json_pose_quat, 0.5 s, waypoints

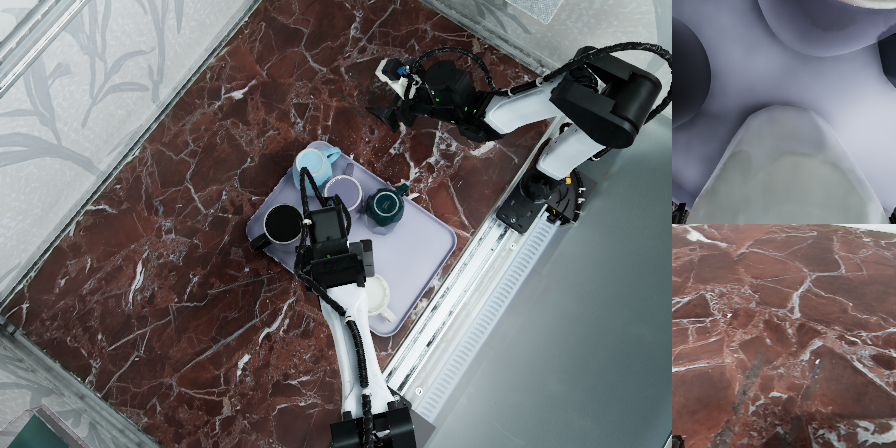R 379 -277 66, 88 7 -47, 13 -99 9, 94. L 252 68 81, 15 -19 -97, -76 -65 1, 93. Camera 167 168 1040, 12 -16 -98, -81 -58 -1
{"right": {"position": [0.379, -0.277, 0.066], "rotation": [0.006, 0.855, 0.078, 0.513], "gripper": 0.094}, "left": {"position": [0.252, 0.068, 0.081], "rotation": [0.055, 0.901, -0.415, 0.111], "gripper": 0.093}}

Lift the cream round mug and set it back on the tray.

{"left": {"position": [0.222, 0.081, 0.156], "rotation": [0.042, 0.907, -0.408, 0.097], "gripper": 0.094}}
